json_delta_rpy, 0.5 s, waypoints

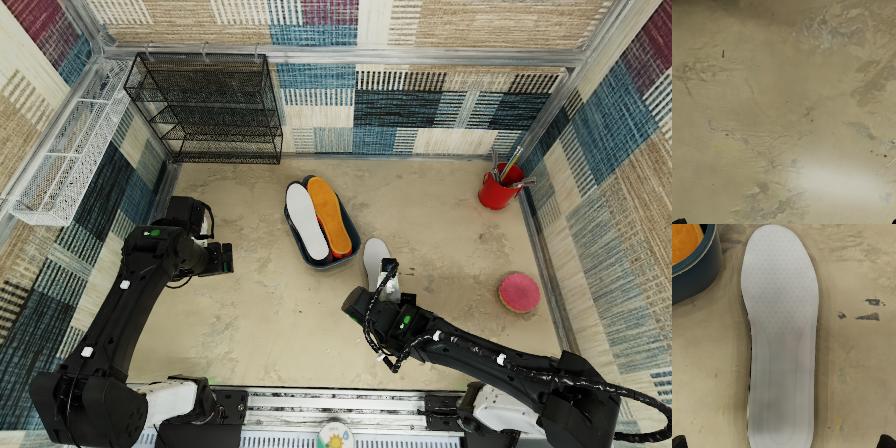R 237 -107 113, 64 -3 -77, -4 -100 1, 85. L 280 299 172, 23 6 -97, 19 -98 -1, 90. Camera -19 -8 910, 49 2 -87, 2 -100 -1

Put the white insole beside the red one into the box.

{"right": {"position": {"x": 50.8, "y": 1.2, "z": -90.7}, "rotation": {"roll": 0.0, "pitch": 0.2, "yaw": 1.7}, "grip": 0.94}, "left": {"position": {"x": 0.0, "y": -0.1, "z": 0.0}, "rotation": {"roll": 0.0, "pitch": -0.1, "yaw": 0.0}, "grip": 0.98}}
